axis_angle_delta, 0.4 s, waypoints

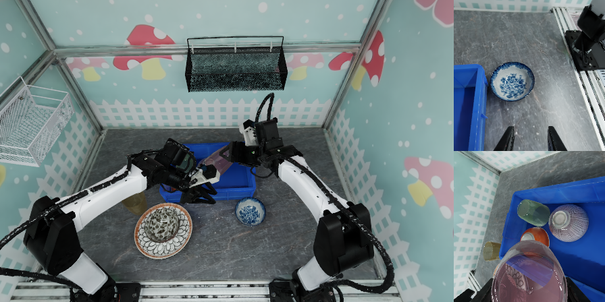R 384 -83 239, 44 69 -57, 26 -71 -65, 63. L 244 -25 204, -14 -80 -58, -99 11 9, 28. Camera -127 -69 884, 64 0 -77, -1 -100 0

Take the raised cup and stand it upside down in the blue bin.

right position: 1.8 -1.3 -1.8; rotation: -0.97 -0.05 0.23 14.7; gripper: 2.2
left position: -1.0 -1.9 -3.8; rotation: 0.65 -0.57 -0.50 21.8; gripper: 2.7
